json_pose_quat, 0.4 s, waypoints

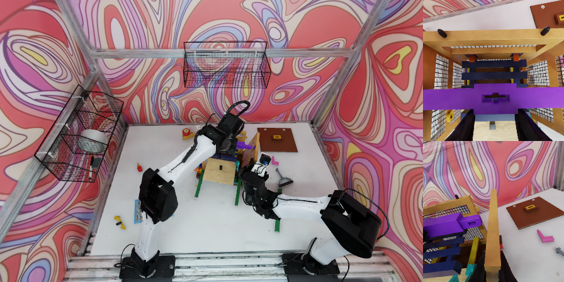R 354 -117 186, 97 -18 -16, -21 -94 -28, 12. L 420 0 212, 55 -12 -83, -23 -97 -1, 44. Camera -119 63 905, 63 -1 -77, -2 -100 -1
{"right": {"position": [0.354, -0.117, 0.186], "rotation": [0.034, -0.741, 0.174, -0.648], "gripper": 0.012}, "left": {"position": [0.420, 0.000, 0.212], "rotation": [0.030, 0.949, -0.112, 0.293], "gripper": 0.044}}

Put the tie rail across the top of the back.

{"right": {"position": [0.354, -0.118, 0.186], "rotation": [0.040, -0.738, 0.175, -0.650], "gripper": 0.000}, "left": {"position": [0.420, 0.000, 0.210], "rotation": [0.031, 0.949, -0.108, 0.293], "gripper": 0.000}}
